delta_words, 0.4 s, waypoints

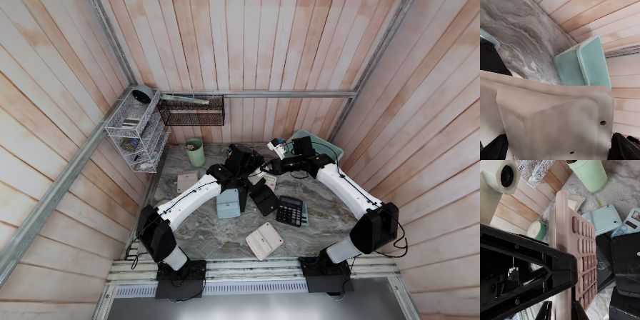R 105 618 458, -86 47 18, 47 63 62, 15. L 66 618 482, 50 56 66, 62 -76 17, 86. Camera 893, 0 78 63, 100 0 0

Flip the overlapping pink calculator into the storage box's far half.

R right 52 up 9 away 34 tipaway 11 cw 1 tipright 10 close 15 L left 39 down 11 near 41 tipaway 9 cw 12 tipleft 21 open 1
